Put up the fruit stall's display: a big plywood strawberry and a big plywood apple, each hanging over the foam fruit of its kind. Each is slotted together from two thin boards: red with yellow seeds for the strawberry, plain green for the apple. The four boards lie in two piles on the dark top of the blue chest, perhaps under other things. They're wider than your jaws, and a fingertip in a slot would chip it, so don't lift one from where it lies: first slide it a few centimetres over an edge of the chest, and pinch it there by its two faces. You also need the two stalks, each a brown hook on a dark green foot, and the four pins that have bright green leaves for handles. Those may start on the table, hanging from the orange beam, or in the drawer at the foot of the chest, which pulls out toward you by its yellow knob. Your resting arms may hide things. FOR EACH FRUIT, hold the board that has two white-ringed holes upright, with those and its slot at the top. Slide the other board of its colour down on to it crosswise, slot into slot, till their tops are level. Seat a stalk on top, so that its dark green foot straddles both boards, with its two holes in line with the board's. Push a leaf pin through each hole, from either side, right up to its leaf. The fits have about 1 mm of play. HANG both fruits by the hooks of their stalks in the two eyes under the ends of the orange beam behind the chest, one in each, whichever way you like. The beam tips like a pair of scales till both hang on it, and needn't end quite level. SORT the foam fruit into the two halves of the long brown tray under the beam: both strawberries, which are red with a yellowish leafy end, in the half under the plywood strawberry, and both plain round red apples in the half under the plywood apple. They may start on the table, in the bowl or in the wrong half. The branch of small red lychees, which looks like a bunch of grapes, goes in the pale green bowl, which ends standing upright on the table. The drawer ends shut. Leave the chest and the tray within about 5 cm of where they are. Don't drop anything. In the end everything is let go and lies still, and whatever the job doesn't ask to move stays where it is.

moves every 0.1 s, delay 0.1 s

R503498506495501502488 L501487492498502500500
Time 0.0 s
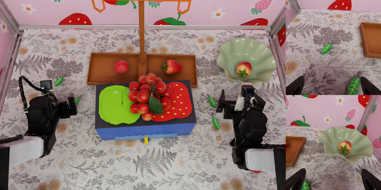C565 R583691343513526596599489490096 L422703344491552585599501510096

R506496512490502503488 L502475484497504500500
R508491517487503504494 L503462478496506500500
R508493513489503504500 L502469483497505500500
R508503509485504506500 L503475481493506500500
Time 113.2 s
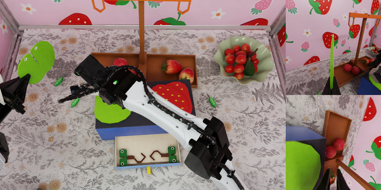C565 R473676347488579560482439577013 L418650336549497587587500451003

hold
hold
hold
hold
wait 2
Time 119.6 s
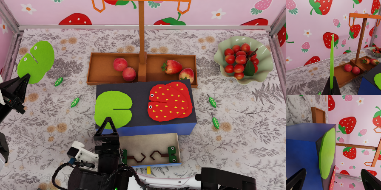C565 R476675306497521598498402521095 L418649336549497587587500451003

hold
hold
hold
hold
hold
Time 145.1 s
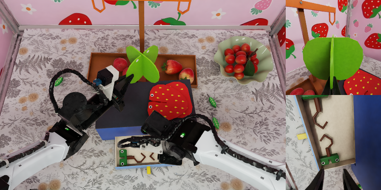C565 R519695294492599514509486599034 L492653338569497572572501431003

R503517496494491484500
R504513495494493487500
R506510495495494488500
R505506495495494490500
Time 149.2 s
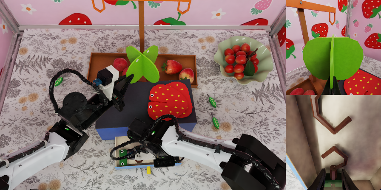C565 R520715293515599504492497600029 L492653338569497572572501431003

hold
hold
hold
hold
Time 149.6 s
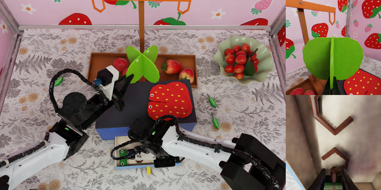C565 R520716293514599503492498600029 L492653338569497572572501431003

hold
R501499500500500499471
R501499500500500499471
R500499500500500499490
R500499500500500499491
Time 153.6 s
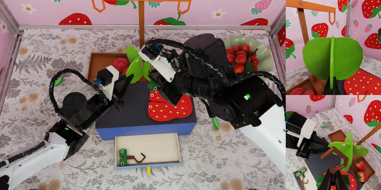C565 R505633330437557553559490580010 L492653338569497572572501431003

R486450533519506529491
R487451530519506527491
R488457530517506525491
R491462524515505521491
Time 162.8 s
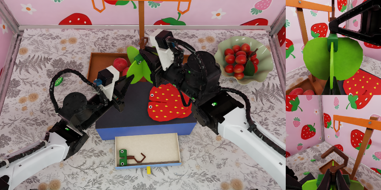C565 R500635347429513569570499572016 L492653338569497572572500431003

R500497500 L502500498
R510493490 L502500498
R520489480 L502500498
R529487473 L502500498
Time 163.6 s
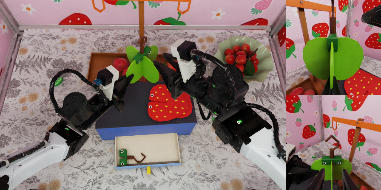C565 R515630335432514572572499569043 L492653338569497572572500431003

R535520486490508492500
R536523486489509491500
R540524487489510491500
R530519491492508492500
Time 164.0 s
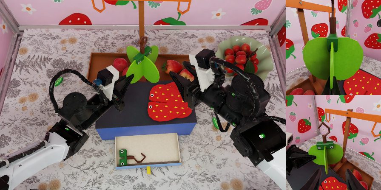C565 R526634330439524575577500563044 L492653338569497572572501431003

R529523492491508492500
R530528492491508492500
R536532491490510491500
R527524492493508493500
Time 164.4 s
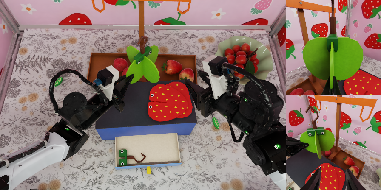C565 R537640327447534578583500556044 L492653338569497572572501431003

R523526494493506494500
R522533496493506494500
R527541497492507494500
R518529497494505496500
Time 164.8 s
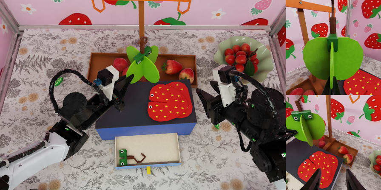C565 R544648325454542578586500551044 L492653338569497572572501431003

R515528499496504496500
R513530501497503497500
R516538502496504497500
R511525504498503498500
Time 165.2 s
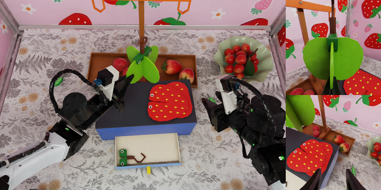C565 R551663323462552576590501544044 L492653338569497572572501431003

R509520505500502498500
R509521506501502499500
R513532506500503498500
R508523505
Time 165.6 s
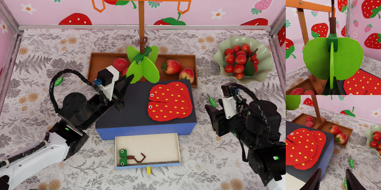C565 R555674322466557575592501540044 L492653338569497572572501431003

R508522507501501498500
R509522508502502499500
R513531507500503498500
R508523506
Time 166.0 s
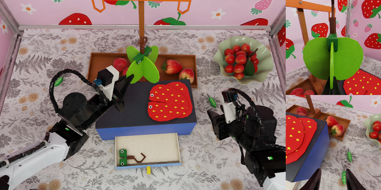C565 R560684322470561574593501536044 L492653338569497572572501431003

R508521508501501498500
R509522509501501498500
R512528508501502498500
R509523506501501499500
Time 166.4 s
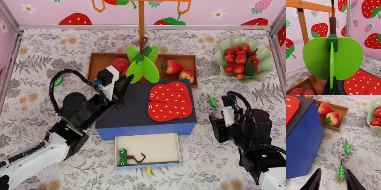C565 R564696322475566571594501533044 L492653338569497572572501431003

R507517507502501499500
R505510510504500499500
R505511509503500499500
R505511507
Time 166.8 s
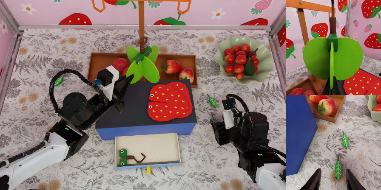C565 R566702322477568570595501531044 L492653338569497572572501431003

R504508507503500499500
R502505506503500499500
R501504506
R502504506
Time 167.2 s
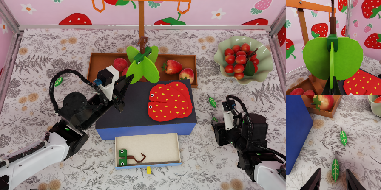C565 R568706322478568570595501530044 L492653338569497572572501431003

R503506505501500499500
R503506505
R502504504
R501501504
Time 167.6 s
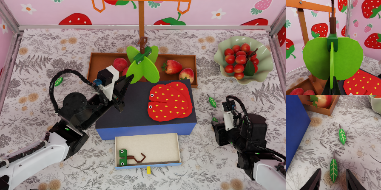C565 R569709322479569569596500529044 L492653338569497572572501431003

R499499504
R499499504
R499499503
R498499503
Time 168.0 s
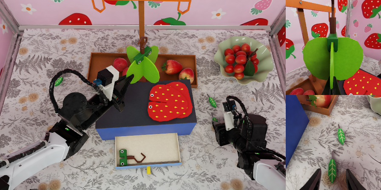C565 R569709323479568570596500529044 L492653338569497572572501431003

R499500502
R499500502
hold
hold
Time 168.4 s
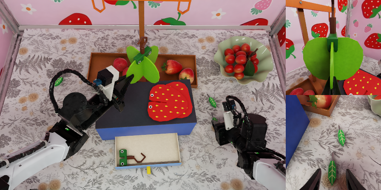C565 R569709323479568570595499530044 L492653338569497572572501431003

hold
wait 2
R499506498
R499511498
R499514497
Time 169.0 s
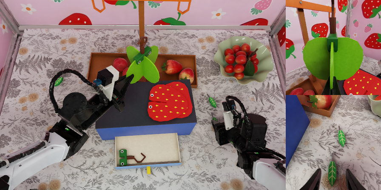C565 R569710323478568570595500530044 L492653338569497572572501431003

R500508499
R500503502
R500502504503501500500
R500504502
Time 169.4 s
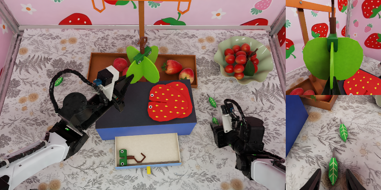C565 R569713322478568570595500530044 L492653338569497572572501431003

R500506502
R500505503
R501505503
R501502502
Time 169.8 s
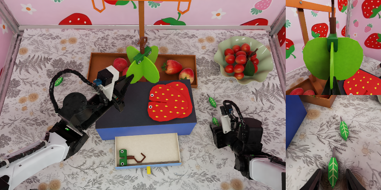C565 R569716322478569570595500530044 L492653338569497572572501431003

R500499502
hold
hold
hold
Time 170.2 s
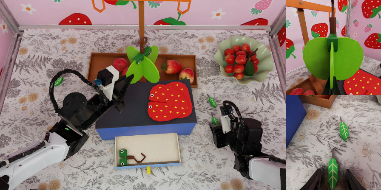C565 R569716323478567571595499530044 L492653338569497572572501431003

hold
R501501500499501500460
R501501500499501500460
R501501500499501500478
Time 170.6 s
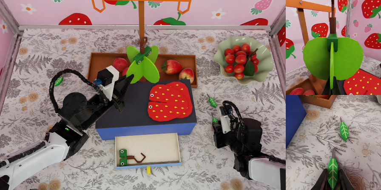C565 R569716323479567571596499530019 L492653338569497572572501431003

R500501500499501500486
R500501500500500500486
R500500500500500500486
hold
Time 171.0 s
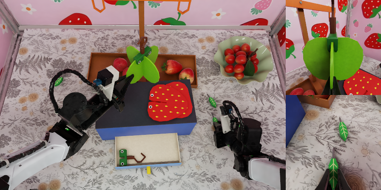C565 R569716323479567571596499529015 L492653338569497572572501431003

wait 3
R500478496
R499456493
R491437496500496500490
R482436498497494500490
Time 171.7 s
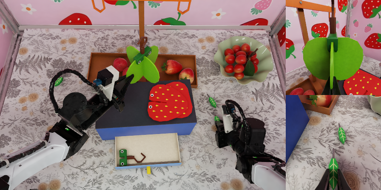C565 R568702324479561576596496529015 L492653338569497572572501431003

R474451495490492500490
R471460492488491499490
R472457494490492499490
R473450497493492499490
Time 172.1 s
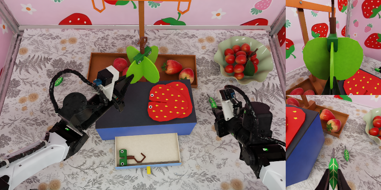C565 R558683325470564571591498540015 L492653338569497572572501431003

R473445500495492499490
R472446502495492499490
R469448502495491499490
R467450503495490499490
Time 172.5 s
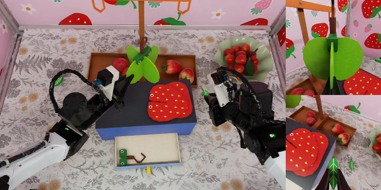C565 R547664328463565567587498550015 L492653338569497572572501431003

R464451504496488498490
R461452505497487498490
R458455505498485498490
R456456505498483499490
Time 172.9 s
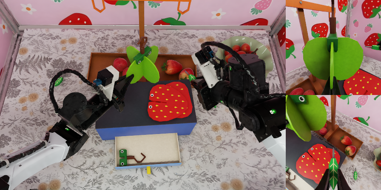C565 R535649332456566561580498560015 L492653338569497572572501431003

R465472504498487499490
R476487501498491499490
R486500497498494498490
R490499498499495499490
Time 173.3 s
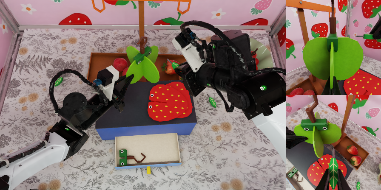C565 R524642335450568554573500568015 L492653338569497572572501431003

R490494501501496500490
R490491502502497501490
R489491503503497501490
R489492503503497501490
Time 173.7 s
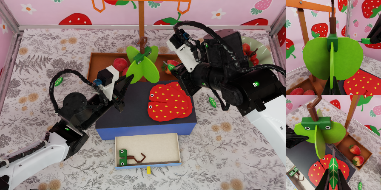C565 R522643336450569552572500570015 L492653338569497572572501431003

R492491503503497501490
R495489503504498501490
R497487503504498501490
R497487502504499501490
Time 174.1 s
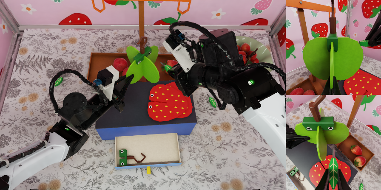C565 R520644336449570551571500570015 L492653338569497572572501431003

R497487502504499502490
R497489502503499501490
R498490502503499501490
R498492501
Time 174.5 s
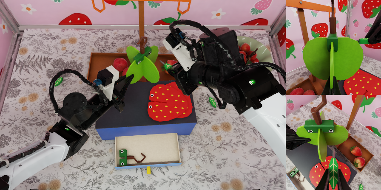C565 R520642336449568552571500570015 L492653338569497572572501431003

R499498500
hold
hold
hold
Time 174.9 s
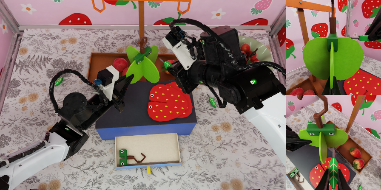C565 R520641337448568552570499571015 L492653338569497572572501431003

R496500503
R492500506
R490500508
R490500509
R493499508
R494498508
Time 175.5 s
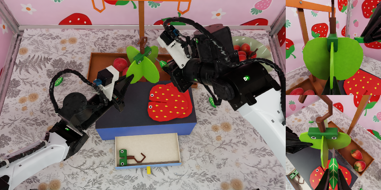C565 R516642338448568551569499572015 L492653338569497572572501431003

R494498509
R493498509
R495499507
R498499505
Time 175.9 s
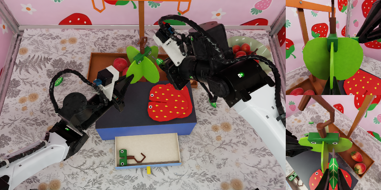C565 R514642340447568551568498573015 L492653338569497572572501431003

R500498504
R501498504
R501498504
R501498504
R501498503
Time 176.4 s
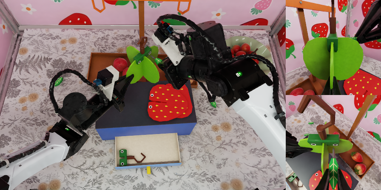C565 R514641340448568552569498572015 L492653338569497572572501431003

R501499502
hold
hold
hold
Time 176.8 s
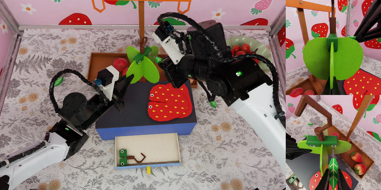C565 R514641341448567553570499571015 L492653338569497572572501431003

R499500502
R498500503
R497500503
R497501503
R497500502
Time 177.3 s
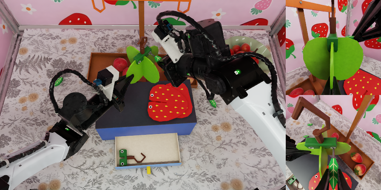C565 R513641342448567553570499571015 L492653338569497572572501431003

R498500501
hold
hold
hold
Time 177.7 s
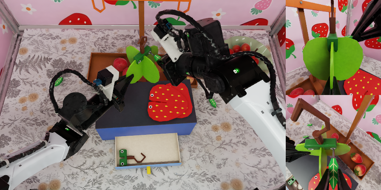C565 R513641342448567553570499571015 L492653338569497572572501431003

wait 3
R497500501
R495500503
R495500504
R495500505
R495500505
R495500505
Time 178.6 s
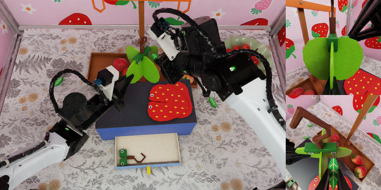C565 R511641344448567553570498571015 L492653338569497572572501431003

R496500505
R495500505
R496500504
R498500502
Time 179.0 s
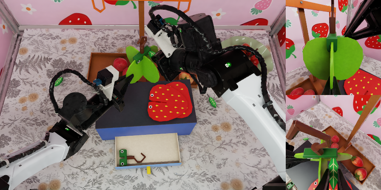C565 R509641346448567553570499572015 L492653338568497573573500432003

L502499499
L502500498
L502500498
L502500498
L502500498
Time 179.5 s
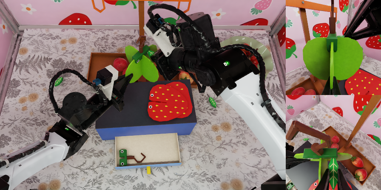C565 R509641346448567552570499572015 L492653339568497573573500432003

L502499498
L502500499
L502500499
hold
